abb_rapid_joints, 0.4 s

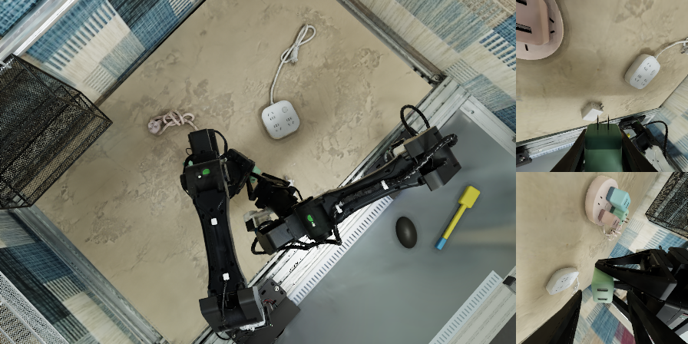R joints 73 104 78 -43 57 -51, 254 26 166, 85 -7 -52, 50 41 76, 58. L joints -33 111 98 -72 26 -44, 284 30 144, -20 -40 -89, 20 -91 37, 39. Camera 212 63 1011, 6 -6 -100, -73 -68 0
T_ROB_R: MoveAbsJ [72.7,104.3,78.2,-42.6,56.9,-51.3], vmax, fine, tool0;
T_ROB_R: g_MoveTo 58.0;
T_ROB_L: MoveAbsJ [-33.2,111.5,98.3,-72.2,25.9,-43.6], vmax, fine, tool0;
T_ROB_L: g_MoveTo 39.0;

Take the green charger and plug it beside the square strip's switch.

T_ROB_R: MoveAbsJ [70.7,104.3,75.9,-36.1,54.3,-56.4], vmax, fine, tool0;
T_ROB_R: g_MoveTo 57.4;
T_ROB_L: MoveAbsJ [-33.2,111.5,98.3,-72.2,25.9,-43.4], vmax, fine, tool0;
T_ROB_L: g_MoveTo 0.0;
